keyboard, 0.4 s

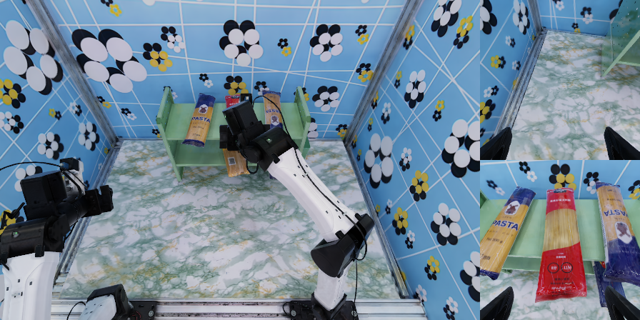R 7 513 530, -9 56 82, 100 5 8, 92. L -409 582 358, -15 65 75, 98 0 20, 92. Camera 886, 0 77 64, 100 0 0

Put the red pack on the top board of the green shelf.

R> d1 f10 s3 k2 l1
